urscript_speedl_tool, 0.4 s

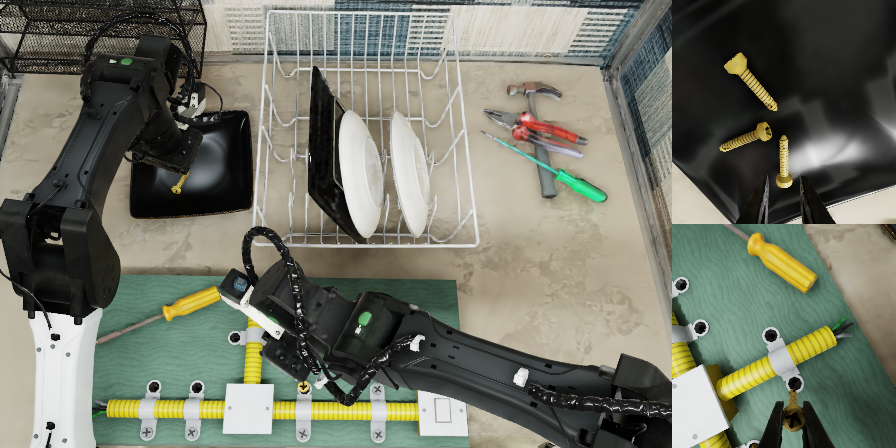R -60 764 191, -45 86 23, 48 2 88, 14. L -239 823 479, 3 100 7, 94 0 -33, 21. Camera 881, 2 91 42, 100 -2 0

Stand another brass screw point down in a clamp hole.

speedl(in_tool([0.001, -0.001, -0.001, 0.00, 0.00, 0.00]), a=5) # right
rq_move(255) # right
speedl(in_tool([-0.001, 0.000, 0.006, 0.00, -0.01, 0.00]), a=5) # left
rq_move(194) # left
